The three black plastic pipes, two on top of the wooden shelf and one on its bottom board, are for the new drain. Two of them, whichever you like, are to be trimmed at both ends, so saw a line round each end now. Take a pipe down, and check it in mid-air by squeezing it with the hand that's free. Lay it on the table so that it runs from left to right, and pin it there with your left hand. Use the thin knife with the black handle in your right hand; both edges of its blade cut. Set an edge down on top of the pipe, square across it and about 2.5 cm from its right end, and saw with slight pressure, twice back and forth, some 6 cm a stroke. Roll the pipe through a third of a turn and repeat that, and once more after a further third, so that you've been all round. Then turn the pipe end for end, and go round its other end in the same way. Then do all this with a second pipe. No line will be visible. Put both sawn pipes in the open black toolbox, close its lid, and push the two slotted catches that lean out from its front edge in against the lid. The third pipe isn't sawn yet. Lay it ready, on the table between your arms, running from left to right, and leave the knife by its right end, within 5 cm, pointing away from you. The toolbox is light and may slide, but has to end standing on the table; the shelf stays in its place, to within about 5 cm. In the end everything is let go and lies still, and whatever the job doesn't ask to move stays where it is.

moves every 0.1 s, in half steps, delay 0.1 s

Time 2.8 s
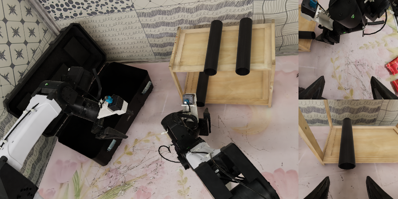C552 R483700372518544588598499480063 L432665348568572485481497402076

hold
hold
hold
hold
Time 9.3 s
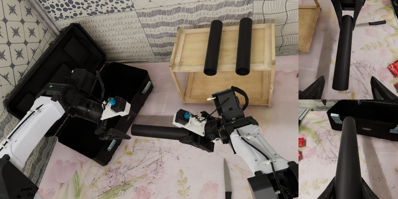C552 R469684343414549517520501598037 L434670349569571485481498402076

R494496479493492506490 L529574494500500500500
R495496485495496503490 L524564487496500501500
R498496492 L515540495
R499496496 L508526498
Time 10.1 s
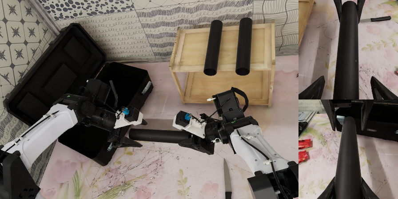C552 R468684340413547513517504598037 L438680347569571484481497402076

L501510496
L502506498
hold
hold
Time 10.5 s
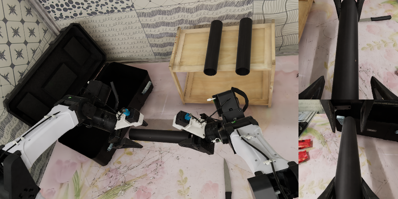C552 R468684340413547513517504598037 L438682347568571484481496402076

hold
hold
hold
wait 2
L500500498500500500460
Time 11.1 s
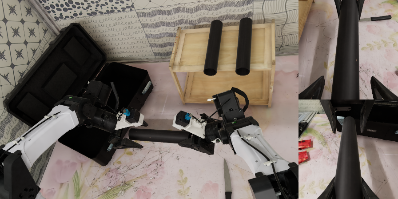C552 R468683340413547513517504598037 L438682347568571484481496402076

L500500500500500500460
L500500500500500500460
R501502504 L500498498500500500461
R501500504 L500498498500500500463
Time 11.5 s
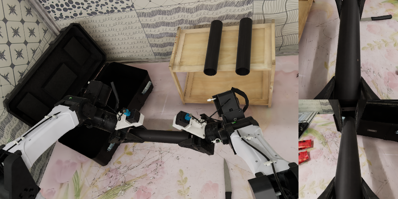C552 R468683340413547513517505598037 L438682347568571484481497402038

R501502504 L500498498500500500463
R501502504 L500498498500500500463
R501500504
R501502504
R501502504
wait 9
L500498498500500500533
L500498498500500500533
L496488499500500500529
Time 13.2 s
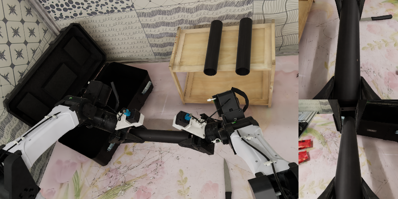C552 R468683340413548514518503598037 L438682346568571484481496402054

R499500494 L489478506
R498508490495496503490 L476460511504492497491
R498518490495496503490 L466442515507484494491
R498552492495498503490 L461440510511464492494
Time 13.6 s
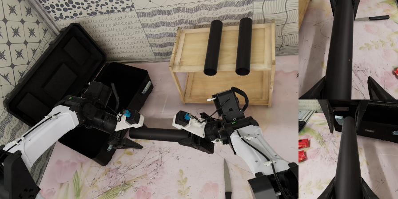C552 R468683341413548515518501598037 L437682345568572483482494402064

R501590494 L464448505512446487500
R501626494492500502490 L477474497509428486500
R501636496 L486490513513414483500
R500610500 L493494528517404482500
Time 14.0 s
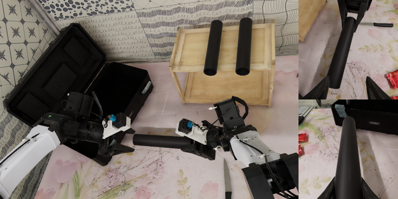C552 R468699339413548513517505598037 L430678339572569505511495401061

R499582504 L498488539520398480500
R499550506507498503490 L498476549524394477500
R499536504505498503490 L492472553526390476500
R500524498 L486468554525386474500
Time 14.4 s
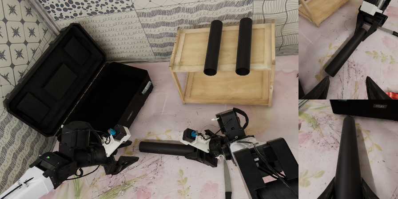C552 R468709340413548513517504598037 L429682334567567533546498411061

R501520494 L480466551527384474500
R502516489496498501530 L474464552525392474500
R502518489496498501530 L470462551525402474500
R505512487494498499527 L470458551522422477500
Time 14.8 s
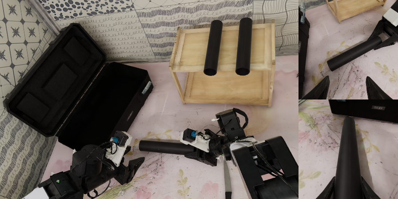C552 R468709341413547515517501598052 L430683333549562561578500437061

R511508483492498500500 L472462544519442482500
R531484480492498500500 L481468538516462487500
R550460476492498500500 L488468531514476489500
R568434464492504500482 L495472527514484491500
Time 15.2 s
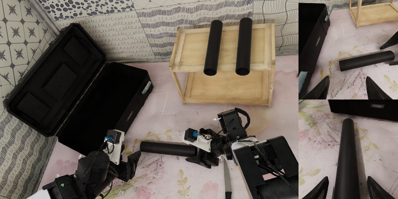C552 R470709341414548515518502598066 L426682336536557574590499457061

R576412452494510501482 L501472524513488491500
R564432426490528500490 L504476522513490493500
R550462404481546498500 L508482519511490494500
R534494395474568493500 L529502514511488494500
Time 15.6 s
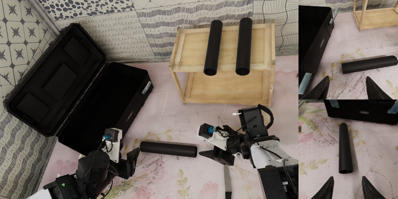C552 R483698335416549525529501596049 L426681337533554577592499462061

R527500411476584491500 L549518512513486493500
R528498425481596488500 L576540513517478492500
R538498435481604488500 L589548519520472490500
R549502439479612488500 L586538521523468485500
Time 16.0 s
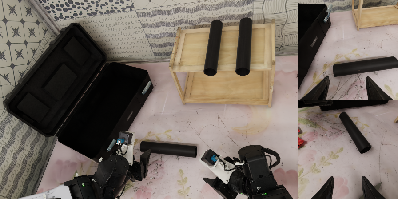C552 R485697315432557545559507580049 L435689337528554580594503465061

R560514433475618487500 L579512529526468478500
R570530424470622484500 L555474530525474472500
R585542417467626480500 L532460526520480476500
R595536434475620477500 L510462518513486483500
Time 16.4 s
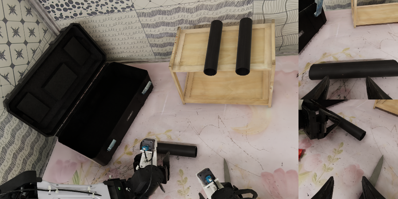C552 R484695301457565563586510550049 L445697338521547586597504475061

R596512452487610478500 L507472515508492488500
R584496481501584484500 L506480511507494493500
R571488496508558490500 L508482509505496495500
R552484506511534494500 L506484509503498495500
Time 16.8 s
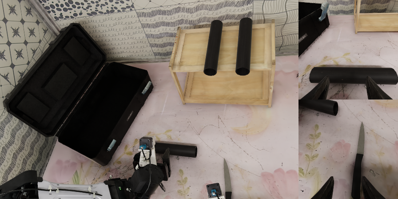C552 R491700291491576565599503510049 L445695339520544588598500478061

R534482507509520494500 L505492505
R520482508509512494500
R516482507509508494500
R511484506507504494500
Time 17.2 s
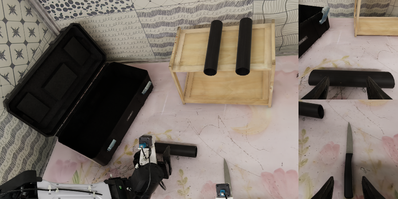C552 R495700291499575567600502499049 L446693340520542589598498479061

R507492503505502495500
R504496501
hold
hold
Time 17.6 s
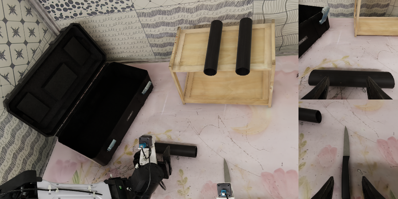C552 R497698292502573569600500497049 L446693340520542589598498479061

hold
hold
R484504513507498507500 L502508520
R471508528517498513500 L506512540500504500500
R469524539523498514500 L508530558
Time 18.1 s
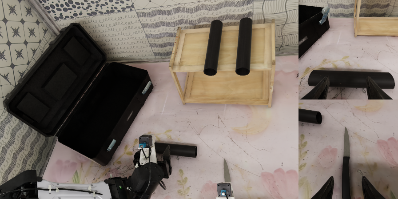C552 R496698293501571570600502497049 L446693341519542589598498480061

R478544543526500507500 L513542563500508500500
R489554537521500504500 L517552543498510500500
R492550532519500502500 L519552523498512498500
R496542521515500503500 L516548499493510495500
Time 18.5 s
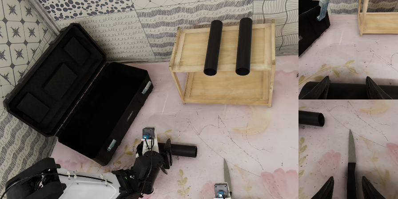C552 R494707297500565576600502498049 L446703350518544588598501479061

R499536515509500502500 L509548486489508496500
R502524508507500503500 L500544482488506500500
R505518505504500501500 L492554473481506506500
R508518500502500498500 L488564470477506507500
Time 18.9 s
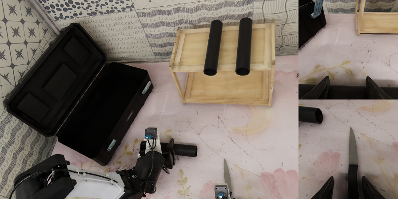C552 R494711298500562578600502498049 L447703351520542588598497479060

R514520497 L485572464473506509500
R515522495499500494500 L484578460472506512500
R515520495497500495500 L482580461470508512500
R514516497 L481586457468508515500
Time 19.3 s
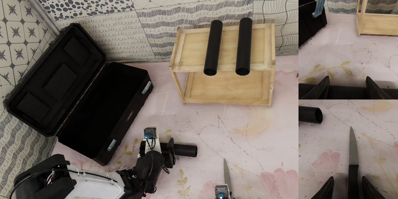C552 R494712298500562578600502498049 L447703351520542588598495481060

R512514498 L480592453467510517500
R512514498 L479596449465510517500
R511514496 L479600447463512520500
R511514496 L479602445461512520500
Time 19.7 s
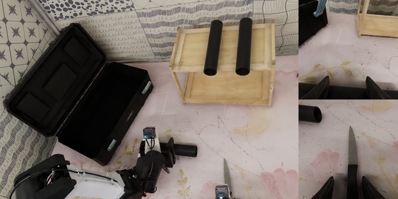C552 R494712298501562578600501498049 L447703351519542589598492482060

R509512496 L479602445464514522500
R505508497 L479602445464514522500
R500504498 L479602445464516522500
L479602445464516522500
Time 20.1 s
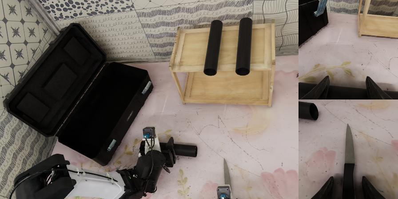C552 R496713298502562578600500498049 L447703351519542589598492483060

L479602445464516522500
L479602445464516522500
L479602445464516522500
L478602443464516522500
R498502498500500500460 L479602445464516522500
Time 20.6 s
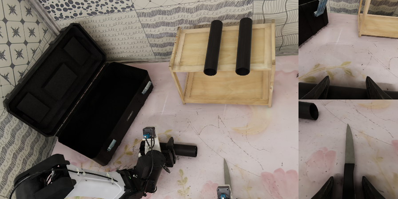C552 R496713298502562578600500498049 L447703351519542589598492483060

R500502498500500500460 L479602445464516522500
R500500500500500500471 L479602445464516522500
R500500500500500500483 L479602445464516522500
R500500500500500500483 L479602445464516522500
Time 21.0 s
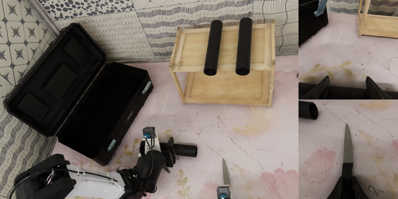C552 R496713298502563578600499498018 L447703351519542589598492483060

R500500500500500500483 L479602445464516522500
R491488506504502511490 L479602445464516522500
R482476512507504523490 L479602445464516522500
R462458522512508549490 L479602445464516522500
R443442530516512570490 L478602443464516522500
R428436539518516588490 L479602445464516522500
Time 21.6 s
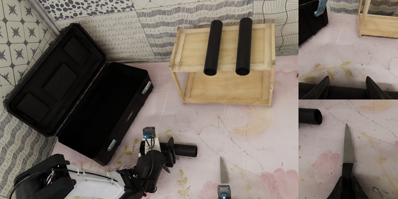C552 R493711299496561579599511497018 L447703351519542589598492483060

R420434541516516599490 L479602445464516522500
R419430543515514603490 L479602445464516522500
R419428541514512607490 L479602445464516522500
R422424540511508606490 L478602443464516522500
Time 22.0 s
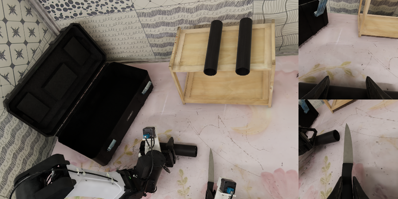C552 R483705305480550584586551491018 L447703351519542589598492483060

R426420537511506606490 L479602445464516522500
R431416534509504606490 L479602445464516522500
R435416532509500602490 L479602445464516522500
R442422528508498598490 L479602445464516522500
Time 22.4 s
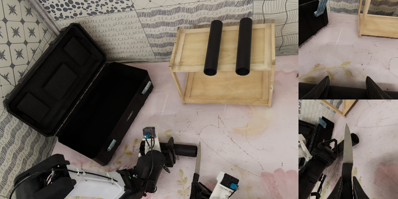C552 R474699309465536587555583488018 L447703351519542589598492483060

R448424525507496595490 L479602445464516522500
R457446517504494579490 L479602445464516522500
R466462513501494565490 L479602445464516522500
R475484507499494543490 L479602445464516522500
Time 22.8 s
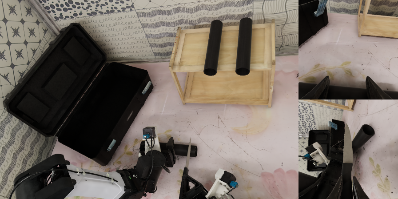C552 R467695313455523586521597486018 L447703351519542589598492483060

R482500504497496525490 L478602443464516522500
R486494503501496516490 L479602445464516522500
R491486504503498514490 L479602445464516522500
R491480504504498511490 L479602445464516522500
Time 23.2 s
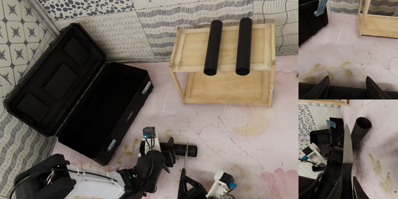C552 R466698313452522585513598482018 L447703351519542589598492483060

R493478504506498511490 L479602445464516522500
R495480503506498509490 L479602445464516522500
R495482503506498509490 L479602445464516522500
R496486503503500505490 L479602445464516522500
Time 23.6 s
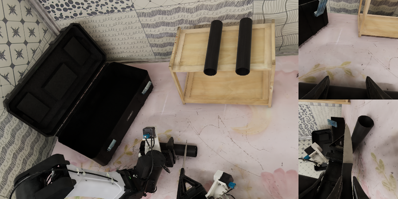C552 R465697313451520585510598483018 L447703351519542589598492483060

R496492503 L479602445464516522500
R498496502 L479602445464516522500
R498496502 L479602445464516522500
R498496502 L479602445464516522500
R498496502 L479602445464516522500
R498496502 L479602445464516522500
R498496500 L479602445464516522500
R498496500 L479602445464516522500
R498496502 L479602445464516522500
R498496502 L479602445464516522500
L479602445464516522500
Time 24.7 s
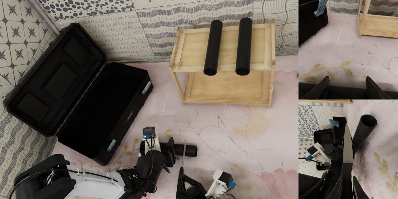C552 R465696313451518585508598484018 L447703351519542589598492483060

L478602443464516522500
L479602445464516522500
L479602445464516522500
L479602445464516522500
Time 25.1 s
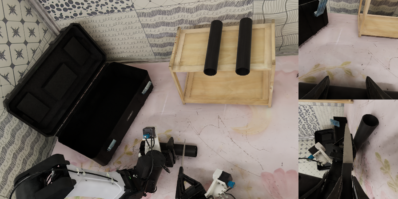C552 R464695313451517585508598484018 L447703351519542589598492483060

L479602445464516522500
L479602445464516522500
L479602445464516522500
L479602445464516522500
R505520503497498496490 L479602445464516522500
R509540504492496491490 L478602443464516522500
R507550505491496487490 L479602445464516522500
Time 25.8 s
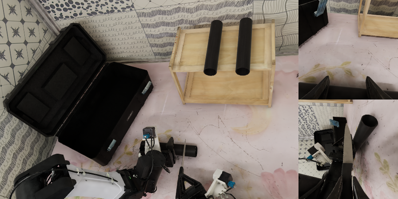C552 R465696314451519585509598483018 L447703351519542589598492483060

R500552500489496488490 L479602445464516522500
R495534497494494491490 L479602445464516522500
R497526495494494493490 L479602445464516522500
R500526518497500495490 L479602445464516522500
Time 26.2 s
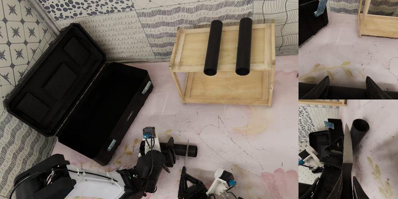C552 R466700315452522585511598481018 L447703351519542589598492483060

R499526543497506495490 L479602445464516522500
R502530569497512495490 L479602445464516522500
R507532576497516495490 L479602445464516522500
R506530552497510495490 L478602443464516522500
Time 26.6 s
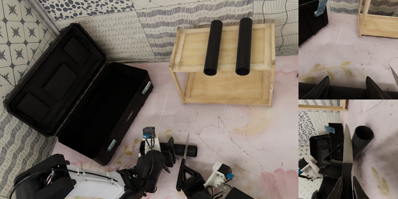C552 R465701324457521588509598481018 L447703351519542589598492483060

R507530535497506495490 L479602445464516522500
R509530527497506495490 L479602445464516522500
R501524496495498495490 L479602445464516522500
R496516462495490495490 L479602445464516522500
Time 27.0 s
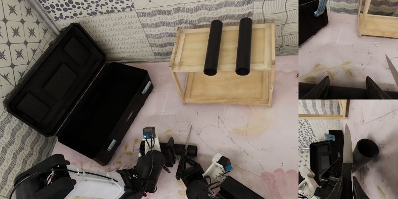C552 R466702331462521590508598481018 L447703351519542589598492483060

R495514425494482493490 L479602445464516522500
R495510403492478491490 L479602445464516522500
R497514423492482491490 L479602445464516522500
R500518439492484491490 L479602445464516522500
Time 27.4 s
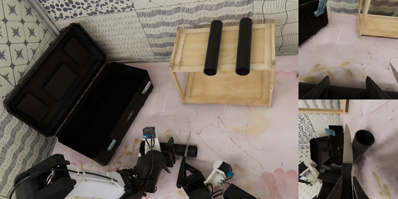C552 R466701322456521587510598481018 L447703351519542589598492483060

R504522450494488491490 L479602445464516522500
R503524485494496493490 L479602445464516522500
R502524520495502495490 L479602445464516522500
R505528556497512496490 L479602445464516522500
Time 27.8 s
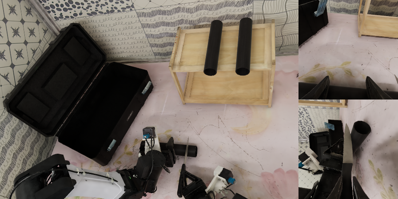C552 R465700318453522586511598481018 L447703351519542589598492483060

R508532578497516496490 L479602445464516522500
R507530556497512496490 L479602445464516522500
R510528539497508496490 L479602445464516522500
R509528527495506495490 L479602445464516522500
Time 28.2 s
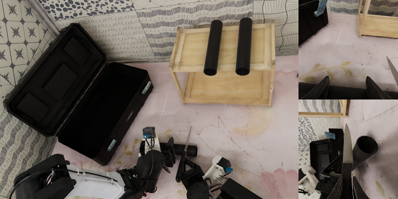C552 R466702329461521590509598481018 L447703351519542589598492483060

R501522496495498495490 L479602445464516522500
R496516462495490495490 L479602445464516522500
R495514425493482493490 L479602445464516522500
R495510403493478493490 L479602445464516522500
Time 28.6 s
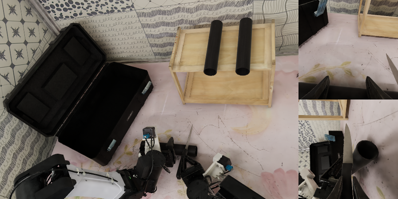C552 R466702329461521590509598481018 L447703351519542589598492483060

R494514422493480493490 L479602445464516522500
R498518439493484493490 L479602445464516522500
R502522451493488493490 L479602445464516522500
R503496456500490498490 L479602445464516522500
